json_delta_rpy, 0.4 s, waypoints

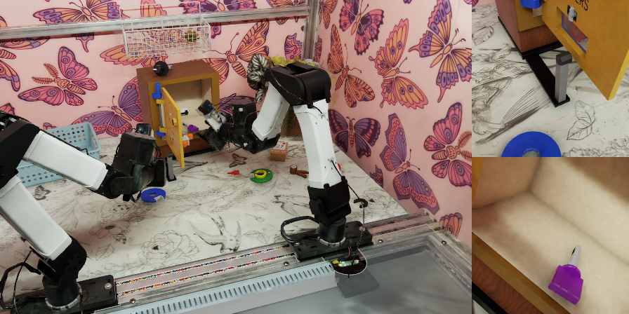R 469 -110 125, 84 51 -19, 54 -73 42, 46. L 263 77 141, 86 -32 -39, -35 -94 1, 42. Camera -685 148 715, 82 -26 -51, -30 -95 0

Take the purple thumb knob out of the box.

{"right": {"position": {"x": 24.0, "y": 0.6, "z": -6.0}, "rotation": {"roll": 8.4, "pitch": 26.3, "yaw": -17.8}, "grip": 0.50}, "left": {"position": {"x": 0.1, "y": -0.1, "z": 0.3}, "rotation": {"roll": -0.1, "pitch": -0.1, "yaw": 0.0}, "grip": 0.44}}
